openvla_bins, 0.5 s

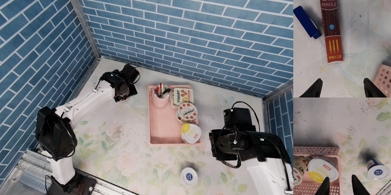R 270 192 550, 4 34 94, 3 94 -34, 36. L -115 -21 743, -5 10 99, 92 -38 9, 70. Camera 752, 0 -47 -88

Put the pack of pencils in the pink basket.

167 136 124 127 133 139 100 108 112 151 120 114 116 204
